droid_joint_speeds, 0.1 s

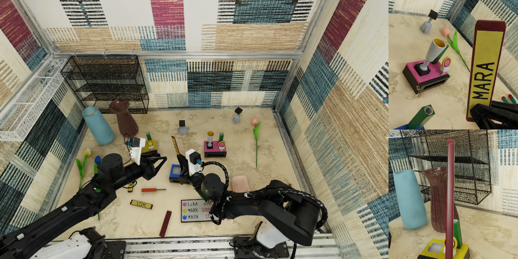R joints 55 84 24 67 19 5, 278 -9 229, 81 58 9, 59 -80 -14, 3. L joints -35 58 31 14 17 -28, 268 62 242, 60 -77 -22, -59 -61 52, 41. Camera -116 -60 887, 62 -1 -78, -3 -100 -1

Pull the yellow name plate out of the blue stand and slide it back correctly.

[0.00, 0.00, 0.00, 0.00, 0.00, 0.00, 1.00, -0.01, 0.01, -0.02, 0.04, -0.01, -0.01, 0.55]
